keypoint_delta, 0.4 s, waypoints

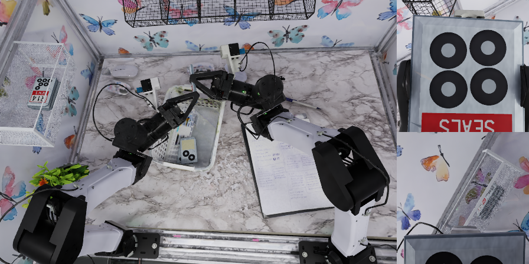R -67 543 398, -94 -26 22, -12 86 49, 57. L -73 564 357, 80 -18 57, 12 -88 -45, 57. Camera 854, -10 90 42, 99 11 0

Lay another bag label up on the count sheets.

R501499502501486487497517506 L502499500498511506499490496
